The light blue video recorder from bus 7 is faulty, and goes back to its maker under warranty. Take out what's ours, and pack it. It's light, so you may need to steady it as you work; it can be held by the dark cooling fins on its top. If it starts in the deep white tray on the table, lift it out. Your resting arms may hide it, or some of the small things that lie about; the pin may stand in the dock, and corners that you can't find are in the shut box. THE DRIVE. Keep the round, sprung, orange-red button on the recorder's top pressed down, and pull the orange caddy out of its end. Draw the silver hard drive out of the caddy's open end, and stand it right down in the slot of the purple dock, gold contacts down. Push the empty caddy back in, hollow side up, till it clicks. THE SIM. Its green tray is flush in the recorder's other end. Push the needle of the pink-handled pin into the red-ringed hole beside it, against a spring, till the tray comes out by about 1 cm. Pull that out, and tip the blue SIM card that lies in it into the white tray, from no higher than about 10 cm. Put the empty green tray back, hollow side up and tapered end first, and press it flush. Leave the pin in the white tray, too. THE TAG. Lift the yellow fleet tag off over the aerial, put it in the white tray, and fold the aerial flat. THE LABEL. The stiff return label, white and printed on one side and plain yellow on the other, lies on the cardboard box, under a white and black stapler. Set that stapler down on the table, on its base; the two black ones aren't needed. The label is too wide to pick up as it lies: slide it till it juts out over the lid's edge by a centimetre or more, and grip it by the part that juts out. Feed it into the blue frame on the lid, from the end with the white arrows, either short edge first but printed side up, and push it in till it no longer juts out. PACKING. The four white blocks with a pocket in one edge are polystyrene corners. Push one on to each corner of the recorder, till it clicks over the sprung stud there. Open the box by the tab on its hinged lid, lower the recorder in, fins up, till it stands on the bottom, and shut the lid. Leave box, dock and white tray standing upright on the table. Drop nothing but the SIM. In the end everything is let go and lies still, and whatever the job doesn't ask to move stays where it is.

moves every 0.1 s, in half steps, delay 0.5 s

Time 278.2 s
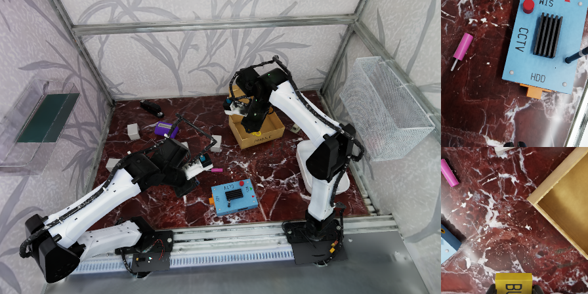C555 R529664385488598517544490589022 L479682332548585519536501407005

R630548502506498496500 L526520505
R627554490504498496500 L514508507
R616564469502498498500 L508500508
R608570459500496498500 L504500506
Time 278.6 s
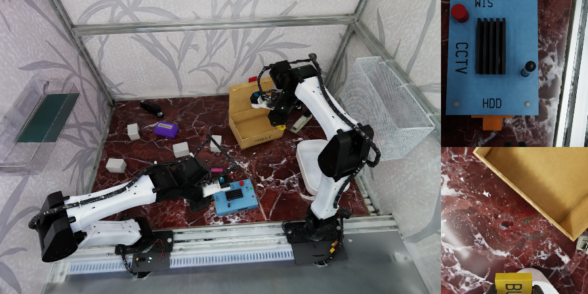C555 R554669391492598517549489586022 L490692324549586510519501402006

R592576450502500500500 L502500504
R584578450504502500500 L500502504
R558584467506502500500
R537590484508500500500
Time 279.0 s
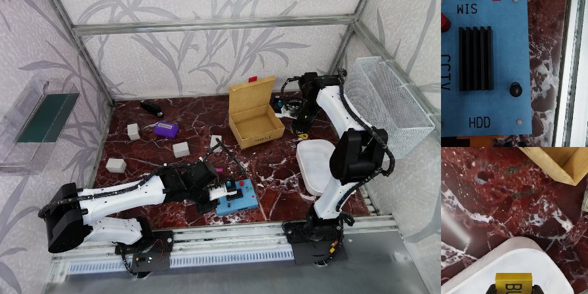C555 R577682386496599510553494585022 L493695324549587510519500402006

R518586503510496500500 L498504500
R509580512510496500500 L496504498
R505566516506496500500 L496504498
R503558512504498502500 L496504498
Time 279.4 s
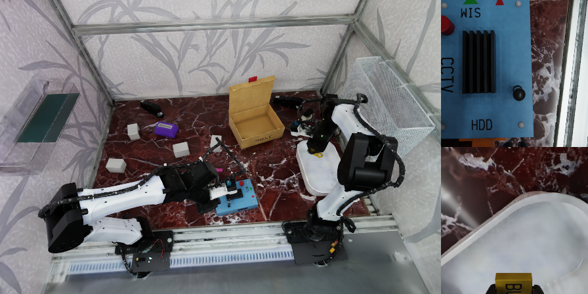C555 R591697372496600502557501582022 L494694324550586511520501402006

R504534510 L496504498
R504516510 L496504498
R505504512 L496504498
R504502510 L496504498
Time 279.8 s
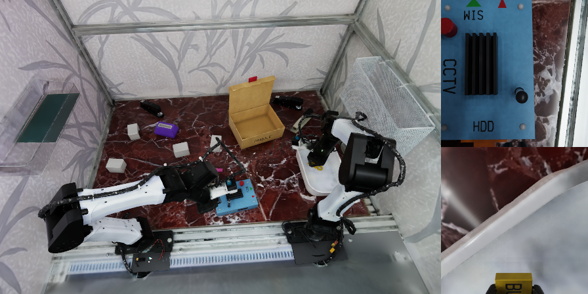C555 R592711369496600501556502583022 L494694325550586511520501402006

R504502508
R502502504
hold
hold
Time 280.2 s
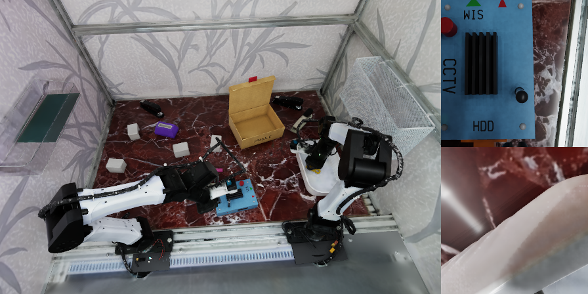C555 R592715370496600502556501583022 L494694324550586511520501402006

hold
hold
hold
R500500500500500500514 L516500503500498500500
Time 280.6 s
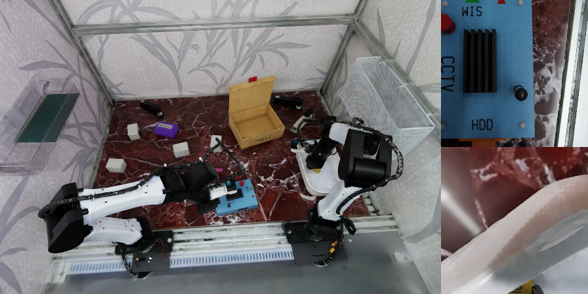C555 R592715370495600503556501583022 L493695324549586511520501402006

R500500500500500500512 L532498506500494500500
R497500488494500500507 L546496508
R495500474488500501500 L557490513502494496500
R493468470486502503500 L567478521504496492500
R491436472486502503500 L569476523506496490500
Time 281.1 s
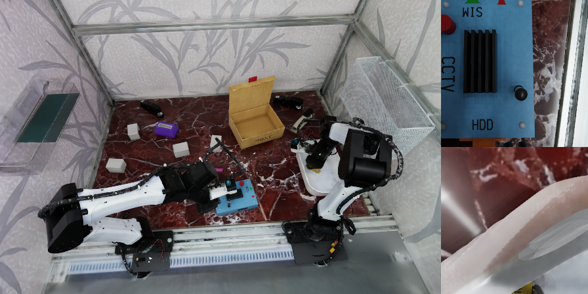C555 R592715370495600503555501583026 L493695324550586511520501402006

R486394499500500502500 L569482525504496490500
R479364527514496501500 L567488523504496490500
R473392521514496503500 L565498521504498490500
R468436504506496504500 L563502519504498492500
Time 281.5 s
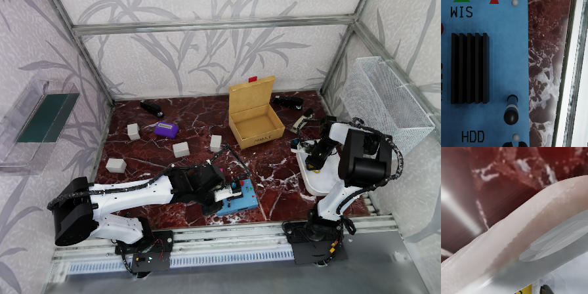C555 R592715369494600500555503583034 L498697324547588510521500402006

R469476486498498506500 L561506519502498492500
R473486487 L563506519502498492500
R472486495500498504500 L561504517502500490500
R472484499 L559504517504500490500
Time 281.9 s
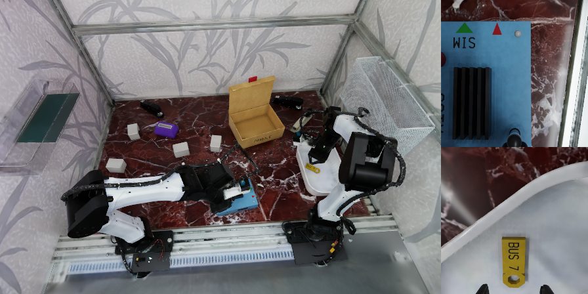C555 R591699374494600506554498584034 L505698326547587511522501402006

R472482501504498504500 L551502516504500490500
R470480501504500506500 L545504514504498490500
R450474508508498510500 L535508512502498492500
R429468515511496515500 L528514509502498494500
